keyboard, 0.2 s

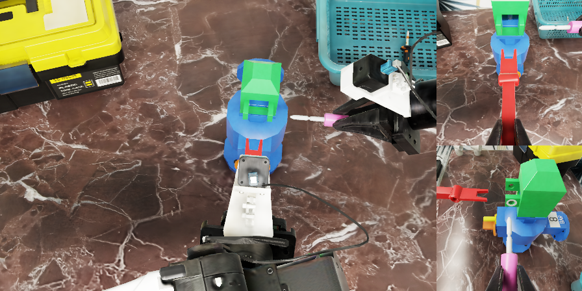R 156 630 317, -81 58 11, 11 -4 99, 15. L 28 633 193, 7 65 76, 100 0 -9, 13. Camera 857, -1 91 41, 100 1 0

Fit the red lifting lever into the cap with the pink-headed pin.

R> d1 s1 x15 L> w1 x13
